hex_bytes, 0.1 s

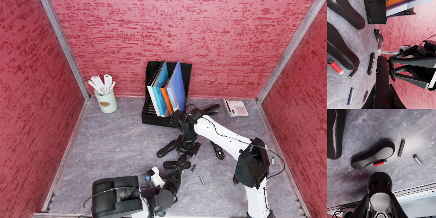R 107 778 374, -9 98 -20, 89 -1 -46, 33. L 78 800 314, 46 13 88, 6 -99 11, 20. Camera 910, 1 76 65, 100 -1 0

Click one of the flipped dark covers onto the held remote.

800800800800800800B9F800800800800800800FFF
